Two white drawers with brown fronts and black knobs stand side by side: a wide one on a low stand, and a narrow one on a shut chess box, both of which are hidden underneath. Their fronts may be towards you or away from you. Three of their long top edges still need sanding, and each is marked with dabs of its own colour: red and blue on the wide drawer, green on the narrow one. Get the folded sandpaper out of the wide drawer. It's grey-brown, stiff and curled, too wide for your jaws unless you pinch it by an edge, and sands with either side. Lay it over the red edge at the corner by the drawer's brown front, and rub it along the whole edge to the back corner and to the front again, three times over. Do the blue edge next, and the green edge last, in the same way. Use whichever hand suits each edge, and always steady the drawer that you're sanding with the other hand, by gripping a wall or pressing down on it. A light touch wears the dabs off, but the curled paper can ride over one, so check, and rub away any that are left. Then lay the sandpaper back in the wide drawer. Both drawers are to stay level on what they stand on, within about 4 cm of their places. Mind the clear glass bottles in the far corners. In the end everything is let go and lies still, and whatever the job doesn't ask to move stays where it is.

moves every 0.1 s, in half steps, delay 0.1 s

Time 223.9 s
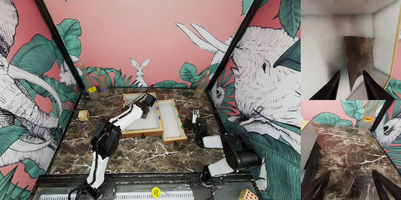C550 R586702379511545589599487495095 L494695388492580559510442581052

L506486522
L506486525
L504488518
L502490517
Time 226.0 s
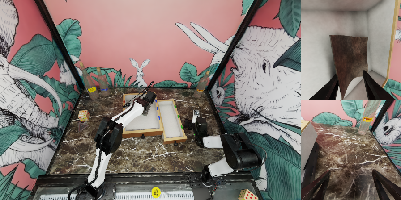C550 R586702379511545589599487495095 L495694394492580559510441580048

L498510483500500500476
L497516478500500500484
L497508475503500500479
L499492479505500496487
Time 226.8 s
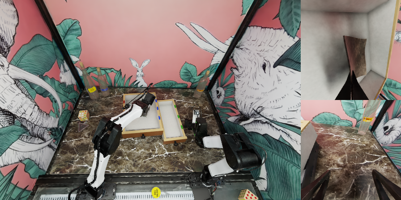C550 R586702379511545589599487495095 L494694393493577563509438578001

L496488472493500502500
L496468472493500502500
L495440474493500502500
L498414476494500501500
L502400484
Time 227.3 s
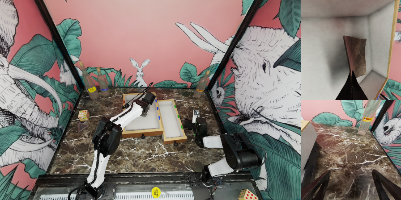C550 R586702379511545589599487495095 L493692392491580560510441580000

L502402484
L499436479
L497466478
L499486479
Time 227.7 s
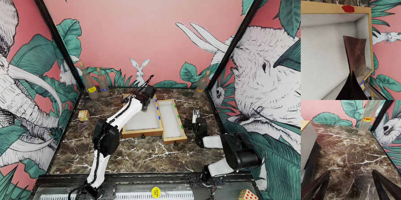C550 R586702379511545589599487495095 L493680392492579560510440580000

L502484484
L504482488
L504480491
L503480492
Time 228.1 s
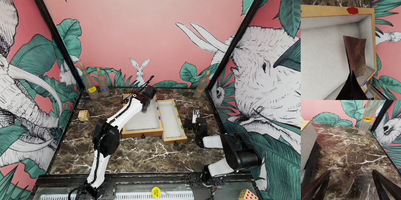C550 R586702379511545589599487495095 L493681390491581558511443581000

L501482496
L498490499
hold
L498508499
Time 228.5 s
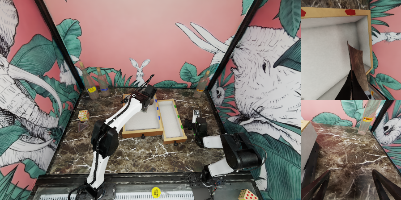C550 R586702379511545589599487495095 L494677390492579560509440580002

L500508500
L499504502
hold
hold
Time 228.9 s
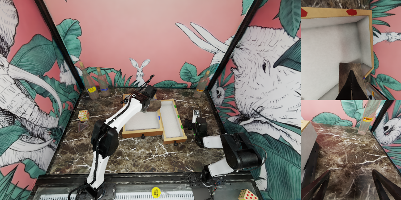C550 R586702379511545589599487495095 L493678390492580560510441580000

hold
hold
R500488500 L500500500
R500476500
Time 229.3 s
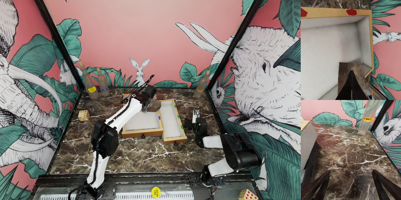C550 R586702379511545589599487495095 L493678390492580560510441580000

R489450502498496503492 L498492489502504497514
R476424505500494507492 L496484479504508491509
R460420510495488514488 L496472469513514480516
R448436506488484519492 L501454473521522469509
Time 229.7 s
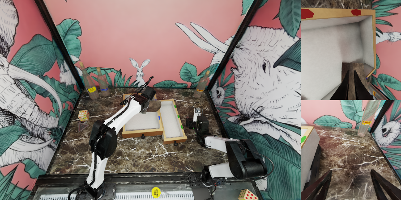C550 R585694379510545589599488495086 L493679387494580559510441580012

R441464498479480521489 L507446478529526459517
R439478491473476525492 L509446492531528456511
R436476492475476526489 L512450497532530454516
R433470492477474527492 L518452496532532454511
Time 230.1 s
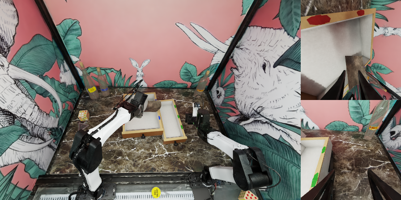C550 R577687381498551586600497504072 L490674379513574566506433574032

R429466494478474529489 L520452493532534454517
R428464493480474530493 L522446491533534453512
R426464494480474530490 L521440489535534451510
R426468494478472529492 L520438487536534452500
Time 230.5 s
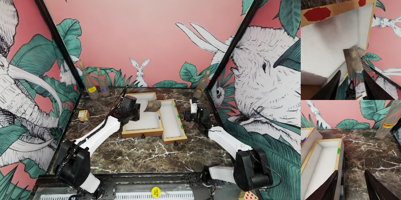C550 R569681381481557580598511515058 L489671375536561570500425566052

R424474495478472529489 L519434485536534452500
R422476494477472530492 L519432482538534453500
R415474493476470532491 L517430478534532458500
R408468495473468535494 L515428474531528463500
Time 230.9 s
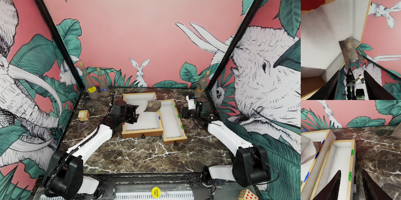C550 R559677381464560571593526525045 L489667370556544571491419557055

R401464498474466538500 L515434481525520471500
R397466497474464538500 L513446490519514482500
R425476493478474529500 L511462498514510488500
R430482492483478522500 L506474502509506492500
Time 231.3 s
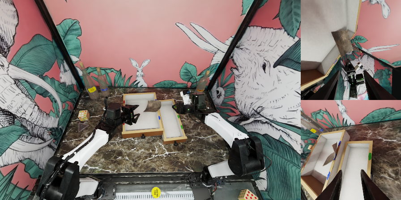C550 R546673383445560558583544534041 L490661367566530569486415551055

R436486494485482519500 L503480502508504493500
R435484503490484517500 L500482503506502495500
R450484503492488514500 L500484503506502495500
R461488505494492511500 L500486503505502496500
